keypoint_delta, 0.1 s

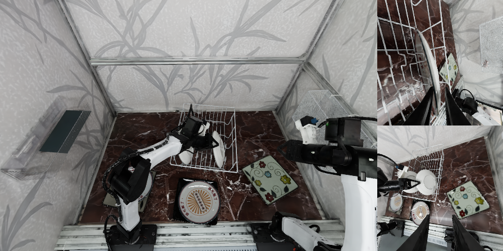R 344 526 326, -26 76 60, 95 32 1, 40. L 126 705 467, 79 58 21, 61 -76 -23, 21. Camera 876, 0 77 64, 100 0 0

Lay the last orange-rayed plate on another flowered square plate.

R500500500496498500504501500 L499506500503496499511491497
